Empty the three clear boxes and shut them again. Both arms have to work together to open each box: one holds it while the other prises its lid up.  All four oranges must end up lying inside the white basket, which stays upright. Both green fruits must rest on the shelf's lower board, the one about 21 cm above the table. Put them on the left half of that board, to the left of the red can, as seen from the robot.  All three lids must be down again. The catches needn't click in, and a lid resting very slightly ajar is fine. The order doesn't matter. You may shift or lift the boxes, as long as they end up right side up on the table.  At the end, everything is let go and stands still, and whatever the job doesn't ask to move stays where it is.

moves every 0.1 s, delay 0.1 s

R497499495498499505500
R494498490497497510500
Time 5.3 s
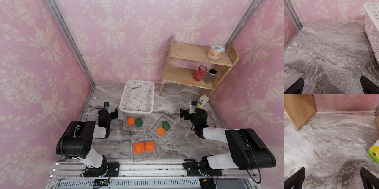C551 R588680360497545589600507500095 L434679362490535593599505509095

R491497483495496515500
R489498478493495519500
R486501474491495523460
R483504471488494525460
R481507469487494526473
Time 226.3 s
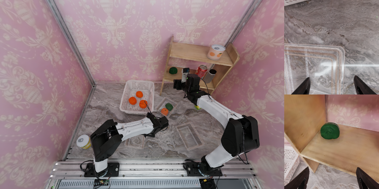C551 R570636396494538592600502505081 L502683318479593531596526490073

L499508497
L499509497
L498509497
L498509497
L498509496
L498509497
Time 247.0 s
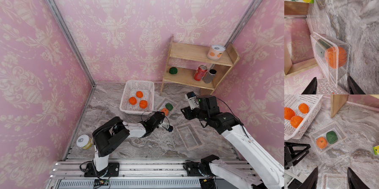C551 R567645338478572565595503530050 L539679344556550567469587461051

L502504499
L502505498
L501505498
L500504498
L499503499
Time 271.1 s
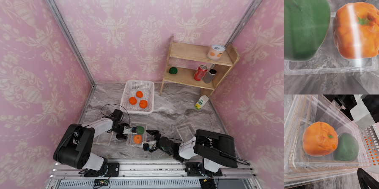C551 R505691310427544553514434574085 L476697316549587495491499400059

R487503494502492497500 L505512493498503502500
R487503493502492497500 L505512492498503502500
R487504493501492497500 L505512492498503502500
R487504493501492497500 L505512492498503502500
R487504493501492497500 L505512492498504502500
R487504493501492498500 L505512492498504502500
R487504492501492498500 L505512492498504502500
R487504492501492498500 L505512492498503502500
R487504492501492498500 L505512492498503502500
R487504492501492498500 L505512492498503502500
R487503494505492496506 L505512492498504502500
R486502495509491495506 L505512492498504502500
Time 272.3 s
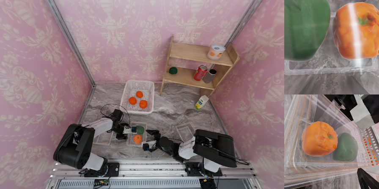C551 R505690311428543554513432572087 L476697316549587495492499400059

R486502494508491495500 L506512492498504502500
R487504493505491496500 L506512492498504502500
R487505492503491496500 L505512492498504502500
R487506491501491497500 L505512492498504502500
R487506491501491497500 L505512491498504502500
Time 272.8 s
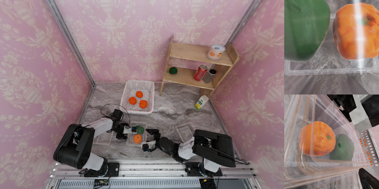C551 R505689312429541557512427567090 L476697316549587495492499400059

R487506491500491497500 L505512491498504502500
R487506491500491497500 L505512492498504502500
R487506491500491497500 L505512491498504502500
R487506491500491497500 L505512491498504502500
R487506490500491497500 L505512491498504502500
R487506490500491497500 L505512491498504502500
R487506491500491497500 L505512491498504502500
R487506491500491497500 L505512491498504502500
R487505492504491496500 L505512491498504502500
R487503494508491495500 L505512491498504502500
R487503494508491495500 L505512491498504502500
R487504493505491496500 L505512491498504502500
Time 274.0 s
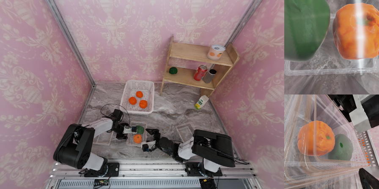C551 R505689312429540558511425565090 L476697316549587495492499400059

R500500500500500500500 L500500500500500500500
hold
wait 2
R502501498
R505501498 L500500501
R519499496 L492491502
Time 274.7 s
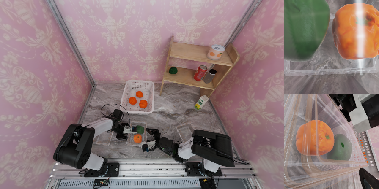C551 R505689313430539559510423563090 L476697317550587495492499400059

R533497494 L484482503
R531496494502494498460 L477470503
R519493497505490497460 L474459505
R506493498507488497460 L479461503
R502493495509484496460 L482460498
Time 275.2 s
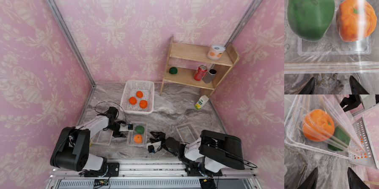C551 R513688311428540556505422562043 L469688320550587498493502400059

R502494494509482495460 L484461493497502500500
R502493495509483496477 L486461494
R501493493510482496500 L488463494
R502496491509482495500 L491469492
R503498492509483494500 L492473492
